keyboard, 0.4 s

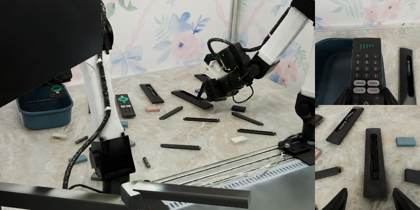R 175 587 1427, -51 61 61, 78 4 62, 65. L -321 526 1381, -18 65 73, 94 -11 33, 44. Camera 639, 1 40 92, 100 -1 0

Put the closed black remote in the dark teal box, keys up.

R> f3 w2 l1 L> a2 f4 w1 x14
